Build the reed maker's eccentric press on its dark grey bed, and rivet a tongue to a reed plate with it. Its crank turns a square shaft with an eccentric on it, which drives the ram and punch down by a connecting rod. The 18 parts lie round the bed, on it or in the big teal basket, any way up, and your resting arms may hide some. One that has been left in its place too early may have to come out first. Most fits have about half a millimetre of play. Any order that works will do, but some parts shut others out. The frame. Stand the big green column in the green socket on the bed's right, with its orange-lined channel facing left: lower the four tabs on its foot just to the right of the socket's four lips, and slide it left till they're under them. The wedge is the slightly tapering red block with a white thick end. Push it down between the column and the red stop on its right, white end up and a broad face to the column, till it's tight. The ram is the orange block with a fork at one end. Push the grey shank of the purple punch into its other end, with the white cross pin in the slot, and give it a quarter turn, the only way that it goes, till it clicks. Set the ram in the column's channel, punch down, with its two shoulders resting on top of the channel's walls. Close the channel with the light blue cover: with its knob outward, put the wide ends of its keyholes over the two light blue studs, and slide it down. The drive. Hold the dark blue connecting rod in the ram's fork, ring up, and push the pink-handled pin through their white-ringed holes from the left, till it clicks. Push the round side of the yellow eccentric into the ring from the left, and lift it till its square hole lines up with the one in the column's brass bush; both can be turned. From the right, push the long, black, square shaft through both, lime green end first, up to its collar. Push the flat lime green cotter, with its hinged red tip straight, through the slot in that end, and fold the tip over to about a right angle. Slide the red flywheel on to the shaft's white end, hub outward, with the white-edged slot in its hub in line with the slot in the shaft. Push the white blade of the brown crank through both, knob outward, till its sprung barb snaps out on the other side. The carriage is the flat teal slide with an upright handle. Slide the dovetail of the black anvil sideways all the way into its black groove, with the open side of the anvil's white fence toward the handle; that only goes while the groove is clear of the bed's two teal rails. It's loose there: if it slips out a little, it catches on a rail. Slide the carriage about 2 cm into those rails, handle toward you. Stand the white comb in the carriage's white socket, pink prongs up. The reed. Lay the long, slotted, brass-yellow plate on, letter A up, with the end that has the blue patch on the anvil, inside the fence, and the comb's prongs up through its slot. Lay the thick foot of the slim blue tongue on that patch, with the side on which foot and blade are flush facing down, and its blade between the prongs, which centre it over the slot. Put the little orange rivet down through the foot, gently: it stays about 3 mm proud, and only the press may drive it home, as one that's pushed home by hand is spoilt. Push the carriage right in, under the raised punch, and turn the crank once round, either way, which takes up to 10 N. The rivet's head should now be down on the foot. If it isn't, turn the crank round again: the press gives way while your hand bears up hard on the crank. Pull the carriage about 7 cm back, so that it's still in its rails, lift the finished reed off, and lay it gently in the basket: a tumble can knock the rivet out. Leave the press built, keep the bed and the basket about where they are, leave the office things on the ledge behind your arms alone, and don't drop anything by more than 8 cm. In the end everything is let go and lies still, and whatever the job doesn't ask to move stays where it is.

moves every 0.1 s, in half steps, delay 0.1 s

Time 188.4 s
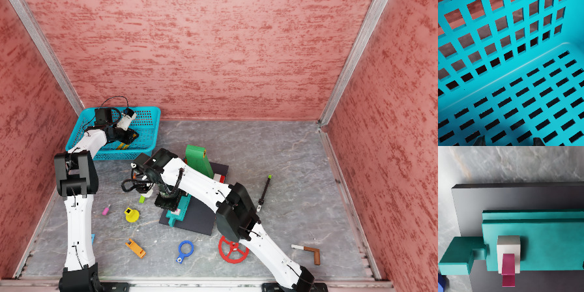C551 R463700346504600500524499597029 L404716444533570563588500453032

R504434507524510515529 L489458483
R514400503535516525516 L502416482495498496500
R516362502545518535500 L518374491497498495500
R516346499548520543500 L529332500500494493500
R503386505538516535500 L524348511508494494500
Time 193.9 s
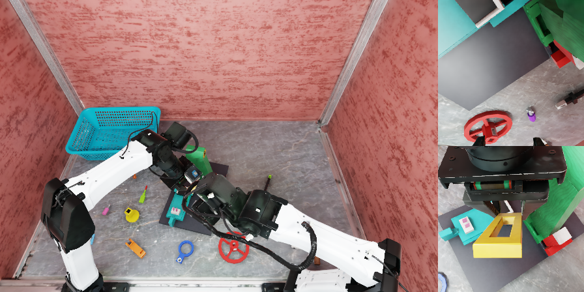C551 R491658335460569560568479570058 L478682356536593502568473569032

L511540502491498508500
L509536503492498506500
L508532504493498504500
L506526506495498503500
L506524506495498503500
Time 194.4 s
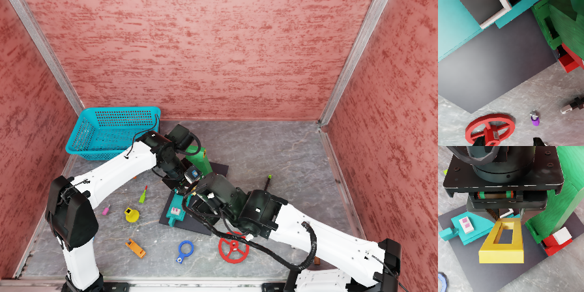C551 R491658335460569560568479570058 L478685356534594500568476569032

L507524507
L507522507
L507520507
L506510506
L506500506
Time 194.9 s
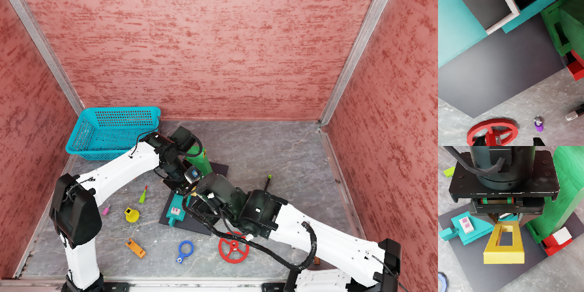C551 R491658335460569560568479570058 L479688356532595497568479571032

L505494504
L505494504
L502494503
L502494503
L502494503
L501496502
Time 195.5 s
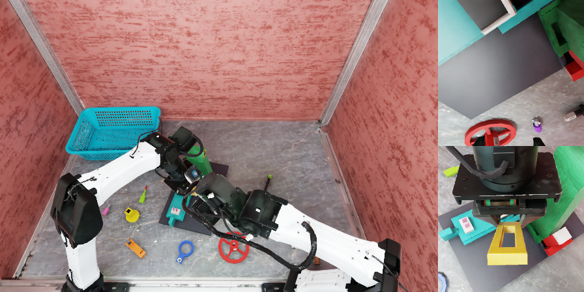C551 R491658335460569560568479570058 L479688356533594498567478570032

hold
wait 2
R489512517501500497500
R482522531
R480526535502500496500
R478530536
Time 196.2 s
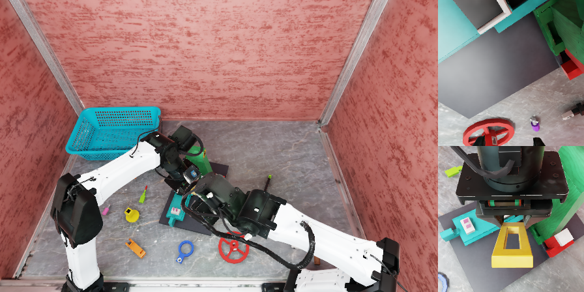C551 R489659337460570559568479571058 L479687357533594499567477570032

R479526533
R479520533
R480518532
R483518528
R486518526
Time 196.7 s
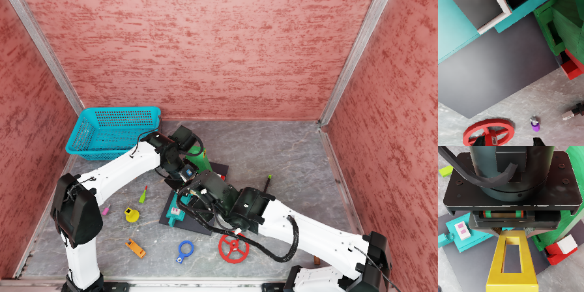C551 R487663340460570560567478571058 L479687357533594499567478570032

R486518526
R488516525
R488516522
R490514521
R490512518502502499495
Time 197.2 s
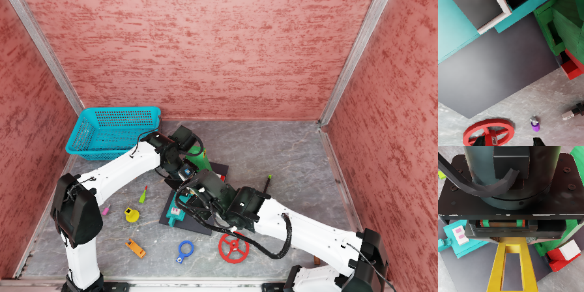C551 R486665342460570560567478571058 L479687357533594499567478570032

R492510517502504499495
R496508515502504499493
R496506515502502499493
R496504515502502499493
R496504515502502499493
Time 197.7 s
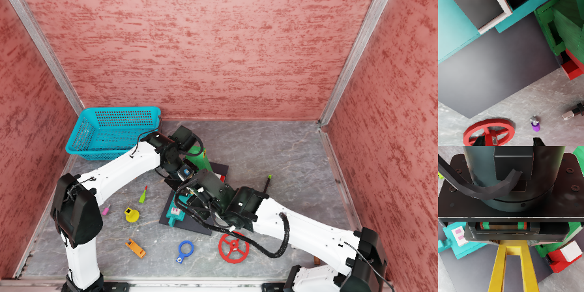C551 R485666342460570559567478571047 L479687357533594498567478570032

R497504514502504499493
R499500510501502502494
R500494507
R501494504
R500496500
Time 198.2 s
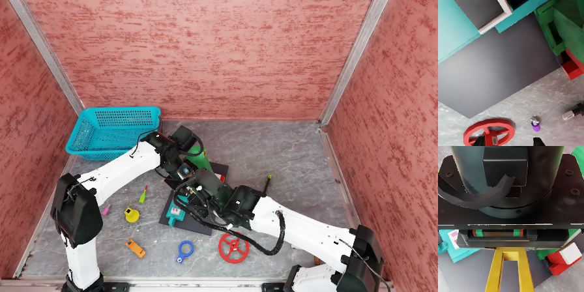C551 R485667344461570560568478570039 L479687357533594498567478570032

hold
R499498498500500500495
R500498500500500500495
R500498500500500500493
R500498500500500500493
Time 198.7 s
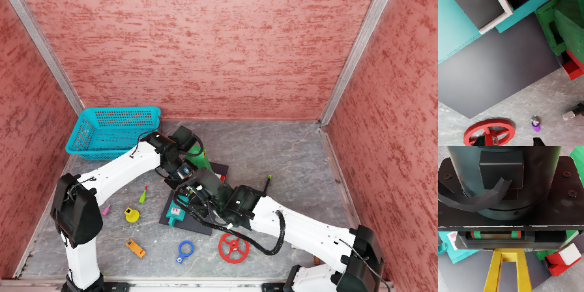C551 R485667344461570560568478570032 L479687357533594498567478570032

R500498500500500500493
R500498500500500500495
R500498500500500500495
R499498498500500500506
hold
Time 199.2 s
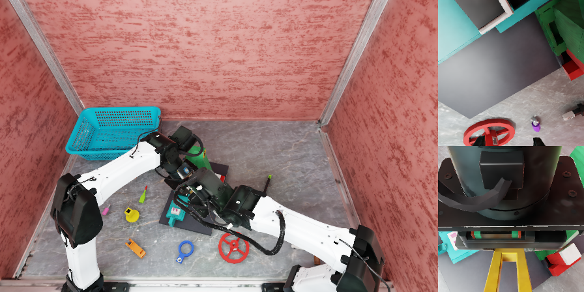C551 R485667344461570560568478570032 L479687357533594498567478570032

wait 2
L500500500500500500514
L500500500500500500512
L500500500500500500508
R501496502
R499496503
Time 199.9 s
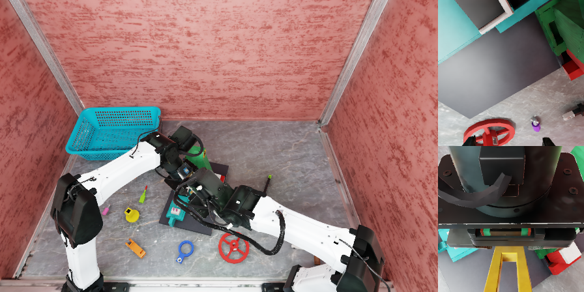C551 R485667344461570560568478570032 L479688356533594498567478570044

R498496501
R498496501 L494490502
R498496501 L488480503
R499496503 L483466504
L483452504
L487440509
L483436511
L485448510
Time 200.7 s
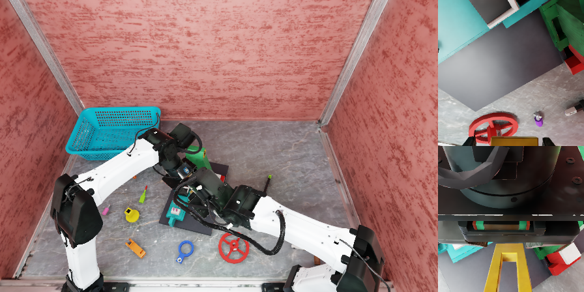C551 R485667344461570560568478570032 L478682356532595497568479570044

L489466505
L491482501
L495484503
L496482505
L497482507
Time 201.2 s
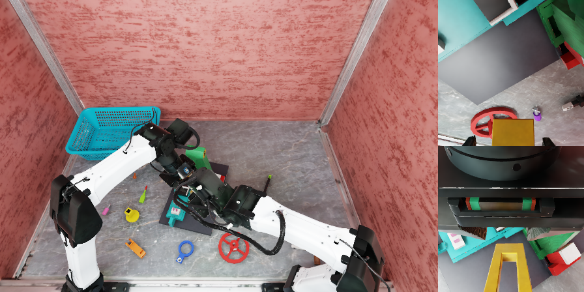C551 R485667344461570560568478570032 L476680356531595496568480571044

L498484508504500495500
L500484507504500495500
L501488502
L503490501
L503492501
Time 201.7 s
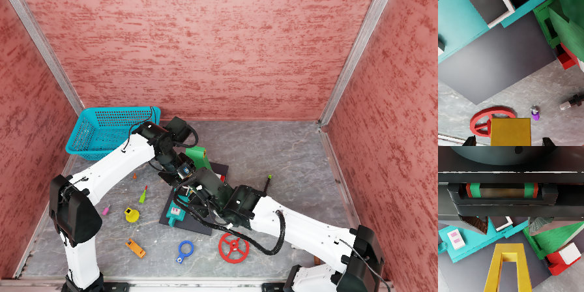C551 R485667344461570560568478570032 L476679357532595497568479570044

L503492501
L501494502
L500496500
hold
hold
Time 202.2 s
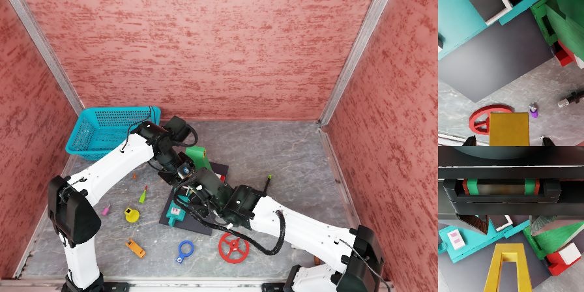C551 R485667344461570560568478570032 L476678357533594498568478570044

hold
L501504502
L501504502
L500504500
L500504500
L500504500
L500504500
R485502491499484506500 L477498498512510499515
R468506485496470512500 L456490498524522501515
R456510477495456518500 L435484493534532501509
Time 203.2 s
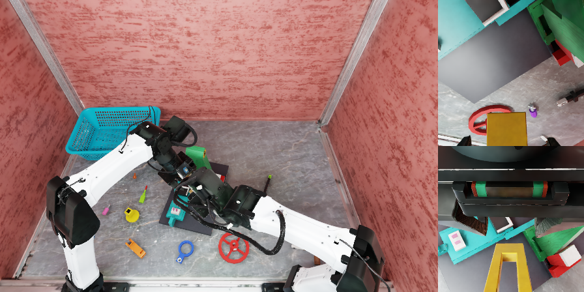C551 R483666344457569559565479573032 L474678356534594499570476567058

R453516469494446521500 L427474495543538500500
R453518462493442522500 L430480496548542500500
R451510458494440523500 L433488496547542502500
R447502456495440525500 L440494496548544504500
R446502454495438525500 L445494496548544504500
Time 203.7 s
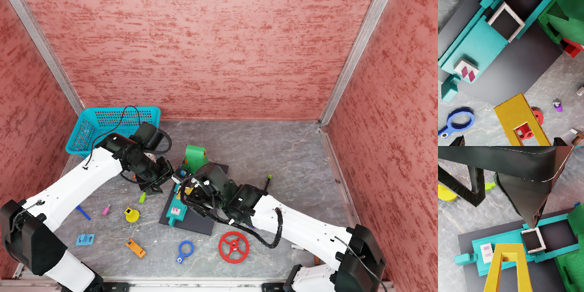C551 R476668342436564542545487588032 L459674351537592514582461543058

R449508455495438525500 L449492495548544504500
R450520454493438522500 L452490496550542503500
R452528453492438520500 L458490494550544503500
R453526450492438520500 L463492491547544502500
R457522449490438521500 L468490492547546502500
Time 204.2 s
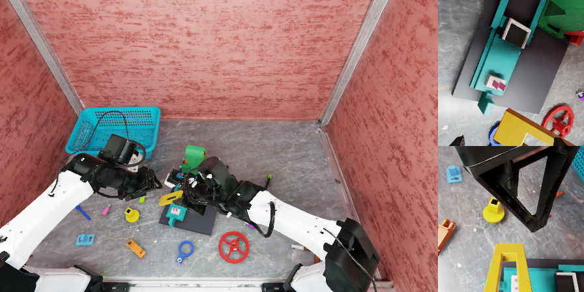C551 R467668338418555518517493598032 L448672346541587529588455511058

R459520448491438523500 L472492490547546502500
R460516447491438523500 L477492487549546501500
R460508447492436524500 L480492484548546500500
R461500449492436524500 L486490483548546500500
R461492452492436527500 L489490483548548500500
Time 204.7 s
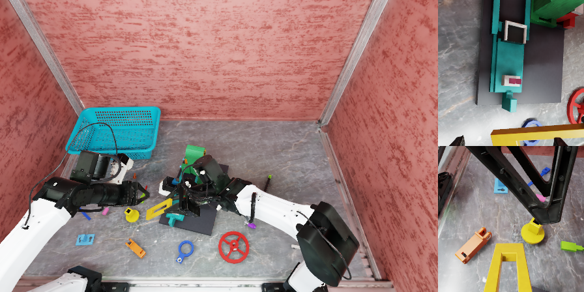C551 R460673333412546490487497599032 L440671341549578539587456479058

R464492452492440527500 L493492478548548500500
R468498452489442524500 L495492477548548500500
R484500458489456517500 L500492474549550501500
R495498463489468512500 L501492473549550501500
R506496465490478507500 L506494470548550500500
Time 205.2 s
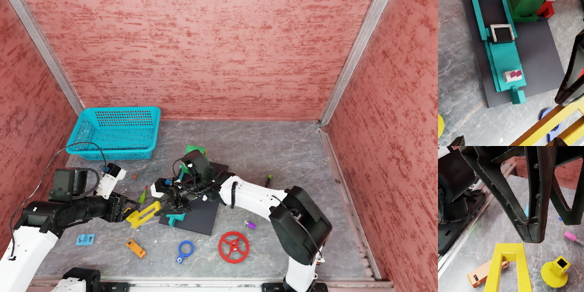C551 R453673331412536468464494593032 L436671335559567546579466448058

R506498470489482505500 L507496464546550501500
R507500474489486502500 L511498459545550499500
R508502476488486501500 L513500455543550500500
R507504478490490499500 L516500466531540499500
R506506484489492498500 L520500468528538498500
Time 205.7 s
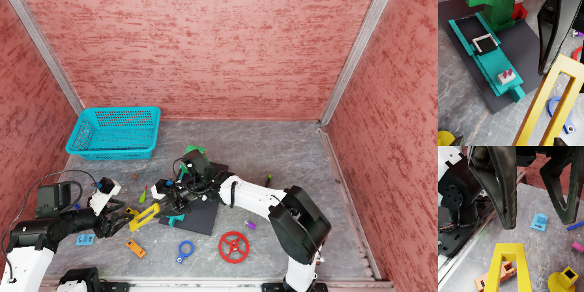C551 R453672328413533463459494591032 L436670328568556548564486425058

R504508488491496497500 L519502471524534496500
R503508493493498497500 L516504470523530495500
R502506496 L515502476518524495500
R502504499 L516500477517522493500
R502504499 L515500478516520495500
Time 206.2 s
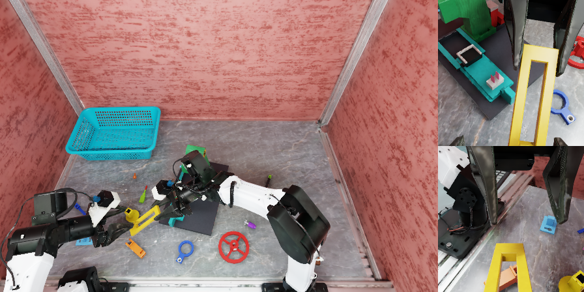C551 R454672327414532460456496590032 L437670323574550544553497415058

R502504499 L513500477516520495500
R503504501 L513500477516520495500
R501504502 L512502482512516492500
R502504499 L511502488506512491500
R502504499 L509500492502508492500
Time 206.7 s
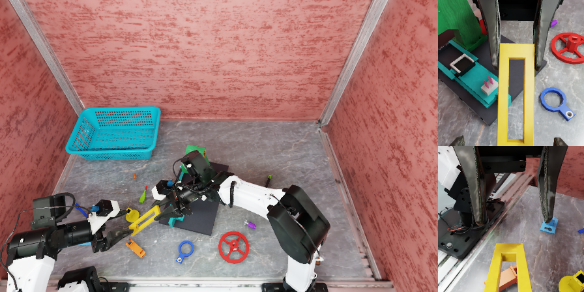C551 R454672327414532460456497590032 L438671320577547543546505411058

L508498494500506493500
L508498497498506494500
L508498497498504494500
L506500498498504494500
L504502499497502495500
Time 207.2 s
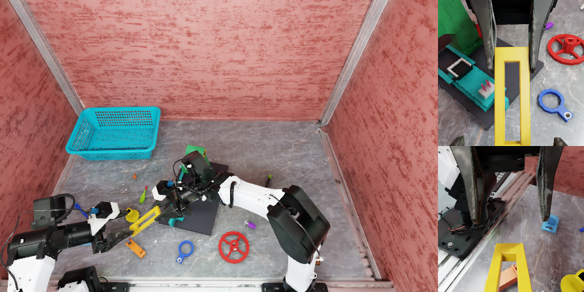C551 R454673327414532459457498590032 L439670320579545542545505411058

hold
hold
hold
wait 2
L517510511497500502500
L531518518494498506500
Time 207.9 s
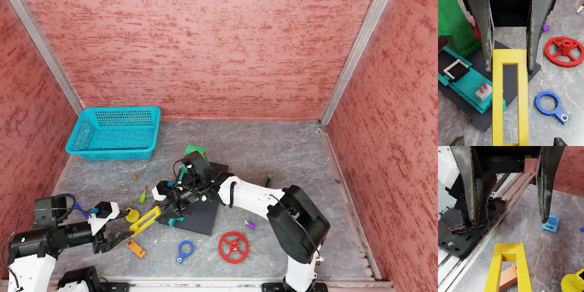C551 R454673327414532459457498590032 L440671320580544540543502410058

L530518521496496508500
L518512534501486509500
L507508543503480508500
L508510541504482507500
L507506536506484506500
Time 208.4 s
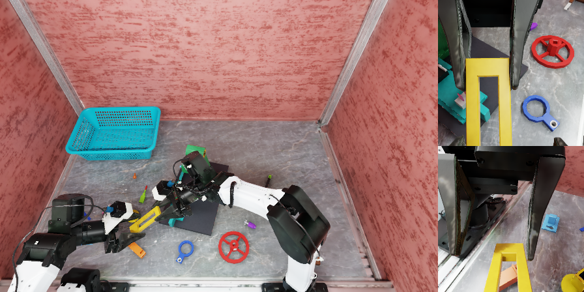C551 R454673327414532459457498590032 L447675320582547533539498408058

L504502536509486506500
L504500531511488505500
L505500530511488505500
L504502528508488504500
L502502528508490504500
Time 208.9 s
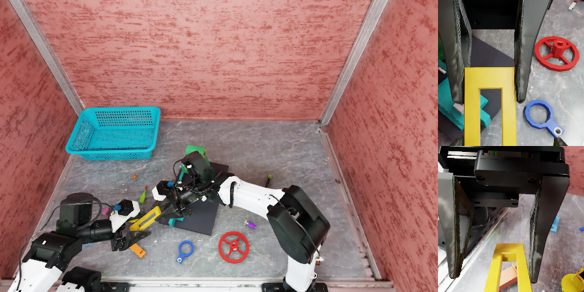C551 R454673327414532460457498590032 L450677322581548534540497408058

L499500527509490503500
L497498524509490503495
L496494519511492505495
L494492521511492505493
L493492519511492505493
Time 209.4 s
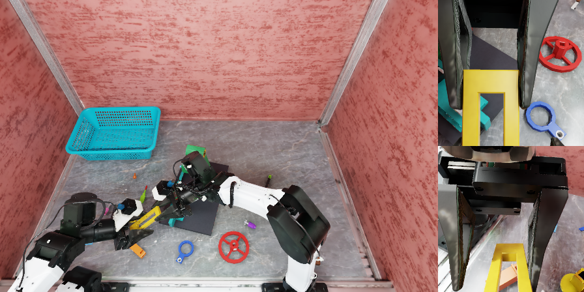C551 R454673327414532460457498590032 L451678323581548534541497409053

L493490519511492505493
L496490515509494503493
L498490511508496502493
L497490507506496501494
L499492503
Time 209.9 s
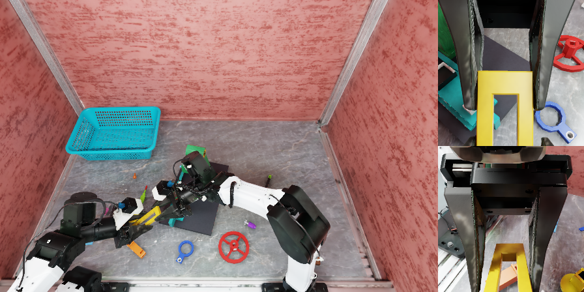C551 R454673327414532460457498590032 L450678325578548539544501410040

L500494500
L500494500
L500496500
L500496500501502497495
L500496500501502497495
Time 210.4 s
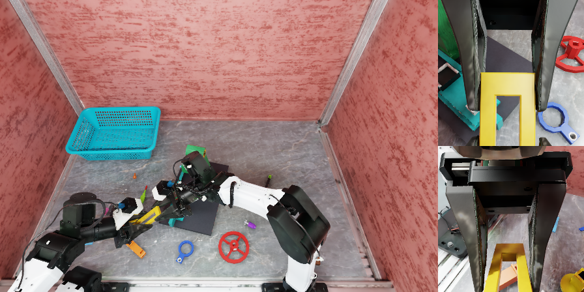C551 R454673327414532460457498590032 L450678325578548540544502410038

L502496499501502497493
L503496498501502497493
L502496499501502497493
L503496498499502498493
L503496498499502498495
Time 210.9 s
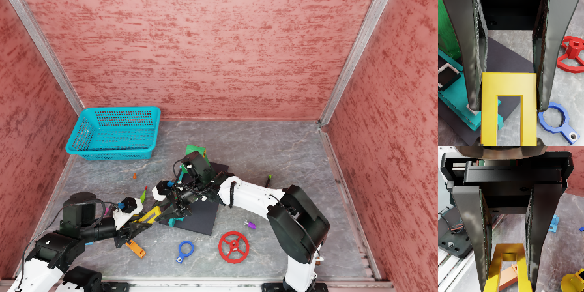C551 R454673327414532460457498590032 L450678325578548540545502410032

L503496498499502498495
L503496498500502500506
L503496498
L503496498
L502496499
hold
R498500501502500499514
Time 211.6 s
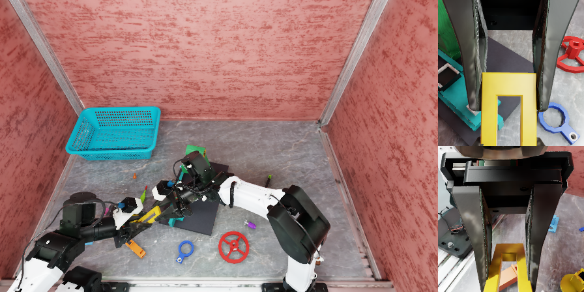C551 R454673327414532460457497590032 L450677325578548540544502410032

R498500501502500499512
R498500501500500500507
L498506501
L497508502
L497508502
R511498505 L497508502
R520498508497500499500 L498506501
R529494512 L498506501
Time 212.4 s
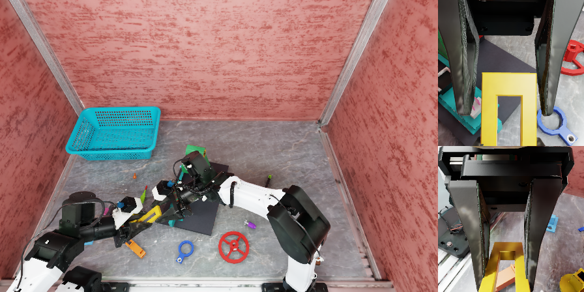C551 R454673327414532460457497590044 L450676325579547539544502410032

R535490510 L497506502
R534484504 L497506502
R526482500 L498506501
R521482496498494501500 L497506499
R519484497497494502500 L497506499
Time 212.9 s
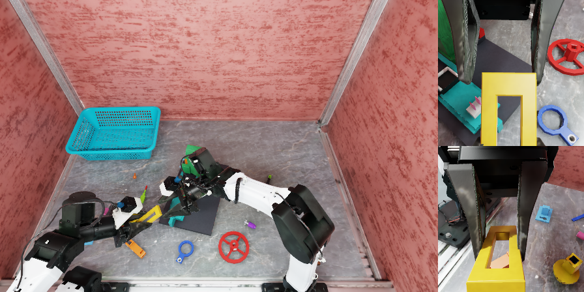C551 R459673331414534462459497591044 L450676325579548540544502410032

R521482498497496502500 L497506499
R522482500497496502500 L499506498
R522480500497496502500 L499506498
R517480496498494504500 L499506498
R512484492496494505500 L499504498
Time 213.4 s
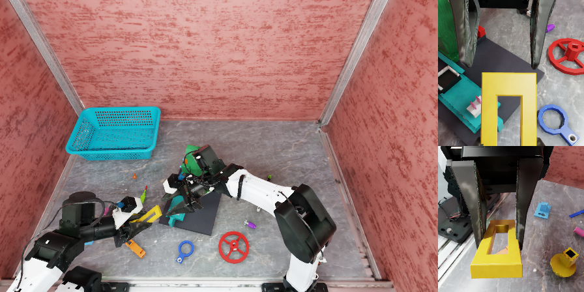C551 R462672333414535462459497591044 L450677325578548540544502410032

R508486490495494503500
R507486488495496503500
R506486491495496503500
R506486491495496503500
R504490492495496503500
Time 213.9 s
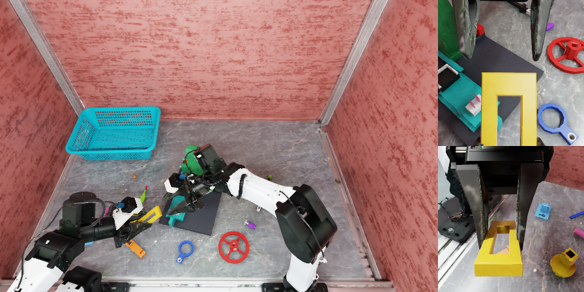C551 R462671332414533461458497591044 L450677325578548539544501410032

R504492495
R502496496
hold
hold
hold
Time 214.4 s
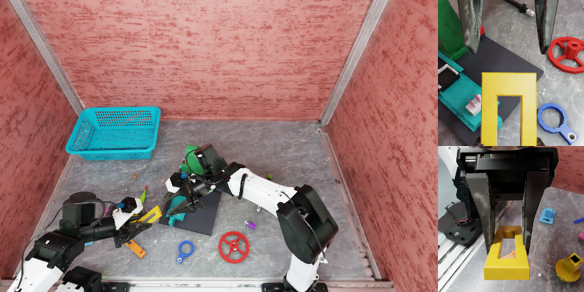C551 R463670331414532459457498590044 L450677325578548539544502410032

hold
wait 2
R517490508486508500515
R532478512472516502515
R547470517461524502508
R550468515453524502500
